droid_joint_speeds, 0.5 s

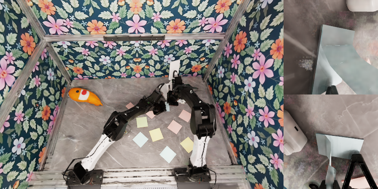R joints 7 119 93 -48 -12 101, 453 -214 78, 24 25 -94, -97 6 -23, 8. L joints -45 155 130 -26 22 -65, 423 -198 18, 17 -67 -72, 15 -71 69, 0. Camera -111 -15 988, 57 -1 -82, -2 -100 0

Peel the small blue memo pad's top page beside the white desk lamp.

[-0.01, -0.03, 0.12, -0.16, 0.00, -0.01, 1.00, -0.01, 0.00, 0.00, 0.00, 0.00, 0.00, 1.00]
